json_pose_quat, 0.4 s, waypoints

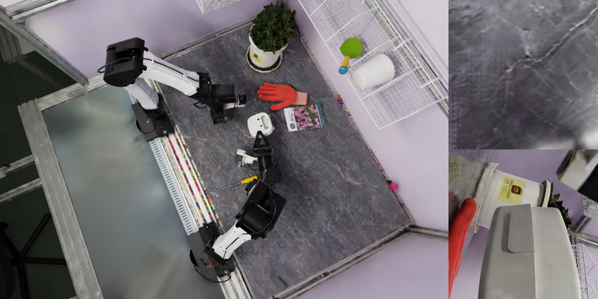R 347 17 88, 31 95 -2, -31 12 94, 39. L 264 189 34, 28 -9 -96, -29 -96 0, 81. Camera 117 -124 941, 9 17 -98, 90 -43 0
{"right": {"position": [0.347, 0.017, 0.088], "rotation": [0.223, -0.009, 0.715, 0.663], "gripper": 0.039}, "left": {"position": [0.264, 0.189, 0.034], "rotation": [0.023, 0.979, -0.145, 0.144], "gripper": 0.081}}

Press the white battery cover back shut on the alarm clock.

{"right": {"gripper": 0.000}, "left": {"position": [0.261, 0.190, 0.021], "rotation": [0.022, 0.979, -0.149, 0.140], "gripper": 0.082}}
